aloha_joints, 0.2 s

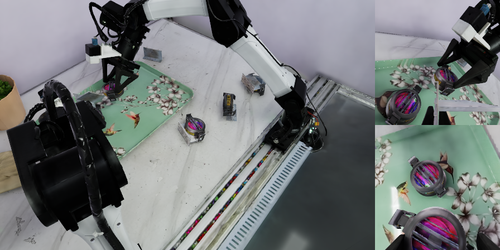R joints 17 140 125 -58 -40 -52, 470 -29 92, 2 67 -74, 98 -18 -13, 70. L joints -17 101 35 54 25 -22, 402 101 136, 71 -68 -18, -55 -70 47, 2. Camera -127 331 648, 43 -51 -75, -76 -65 1
[-0.291, 1.765, 0.607, 0.936, 0.443, -0.379, 0.03, 0.303, 2.437, 2.177, -1.007, -0.690, -0.913, 0.76]

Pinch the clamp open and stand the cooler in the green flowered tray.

[-0.291, 1.772, 0.606, 0.936, 0.451, -0.381, 0.00, 0.286, 2.457, 2.181, -0.937, -0.588, -1.025, 0.31]
